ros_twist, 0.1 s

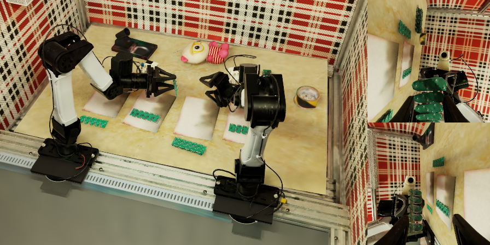R 311 -100 138, 38 87 -32, 1 -35 -94, 57. L 302 25 139, 37 -92 -15, 14 -10 99, 36. Camera -705 -290 1068, 66 18 -73, 26 -97 0

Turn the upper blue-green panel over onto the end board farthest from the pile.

right_twist: {linear: {x: -0.018, y: 0.029, z: 0.015}, angular: {x: 0.26, y: 0.21, z: 0.08}}
right_gripper: {position: 0.058}
left_twist: {linear: {x: -0.010, y: 0.005, z: 0.008}, angular: {x: 0.00, y: 0.00, z: 0.00}}
left_gripper: {position: 0.029}
